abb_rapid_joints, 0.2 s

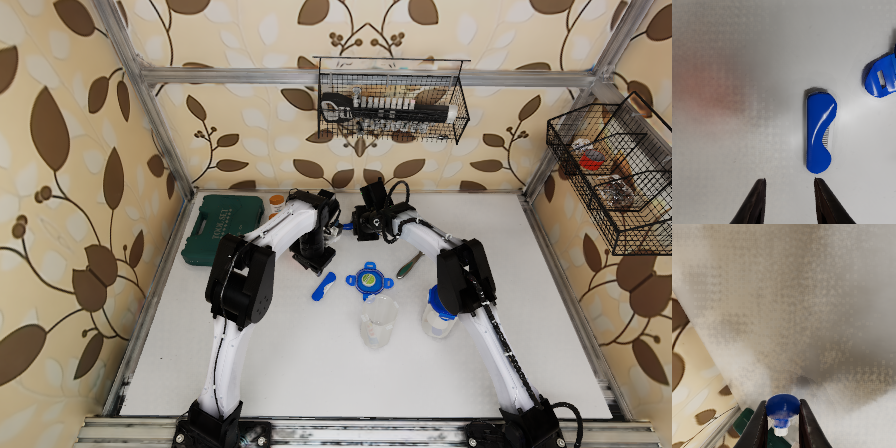R joints 27 154 132 -30 -7 107, 571 18 29, 49 40 -77, -82 -9 -57, 21. L joints -25 127 107 -71 -1 10, 390 131 71, 0 2 -100, -57 -82 -2, 36. Camera -134 67 885, 64 1 -77, 1 -100 0
T_ROB_R: MoveAbsJ [26.9,153.5,131.9,-30.4,-6.9,107.2], vmax, fine, tool0;
T_ROB_R: g_MoveTo 21.2;
T_ROB_L: MoveAbsJ [-24.7,127.0,106.6,-70.7,-1.4,9.8], vmax, fine, tool0;
T_ROB_L: g_MoveTo 36.1;

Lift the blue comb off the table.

T_ROB_R: MoveAbsJ [27.0,154.1,132.7,-31.9,-6.2,106.7], vmax, fine, tool0;
T_ROB_R: g_MoveTo 10.6;
T_ROB_L: MoveAbsJ [-24.8,126.7,106.6,-71.6,-1.3,9.8], vmax, fine, tool0;
T_ROB_L: g_MoveTo 36.4;
